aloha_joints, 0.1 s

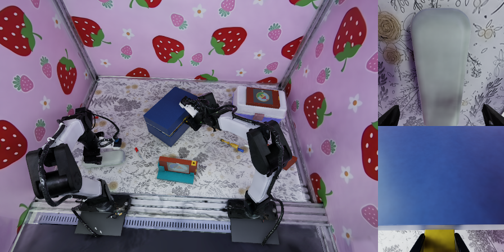R joints 31 101 65 -11 -18 -18, 372 -23 120, 40 59 -70, 82 -57 -1, 30. L joints 17 78 49 -61 0 96, 198 364 77, 0 0 -100, -98 -19 0, 89. Camera -194 -42 911, 56 1 -83, 4 -100 1
[0.302, 1.354, 0.846, -1.058, -0.003, 1.670, 0.97, 0.548, 1.768, 1.136, -0.196, -0.313, -0.310, 0.33]

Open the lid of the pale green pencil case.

[0.302, 1.354, 0.846, -1.057, -0.003, 1.670, 0.98, 0.566, 1.738, 1.292, -0.258, -0.324, -0.258, 0.30]
